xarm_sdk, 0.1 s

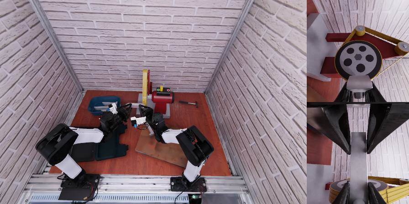R 391 -10 207, 78 62 -2, 3 -1 100, 27. L 396 60 207, 86 -52 -1, 0 -1 100, 27. Camera -132 -80 887, 65 -1 -76, 2 -100 3
right.set_servo_cartesian([391.3, -9.6, 206.8, 91.2, -1.3, 128.5])
right.set_gripper_position(257)
left.set_servo_cartesian([396.0, 59.6, 207.1, 90.6, -0.5, 59.0])
left.set_gripper_position(259)

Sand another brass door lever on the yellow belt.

right.set_servo_cartesian([392.2, -14.7, 210.8, 90.6, -1.4, 128.8])
right.set_gripper_position(0)
left.set_servo_cartesian([396.2, 53.9, 211.9, 90.5, -1.1, 59.3])
left.set_gripper_position(239)
